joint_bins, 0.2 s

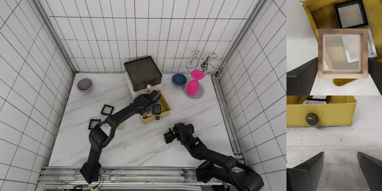R joints 33 69 11 21 8 8, 263 -164 48, 75 31 -59, 37 -93 -2, 50. L joints -44 117 96 -52 -15 -40, 360 16 100, 38 0 -92, -3 -100 -1, 67. Camera -102 30 992, 54 0 -84, 0 -100 0

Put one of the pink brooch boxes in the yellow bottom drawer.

128 128 128 128 128 128 148 120 170 196 90 119 91 183
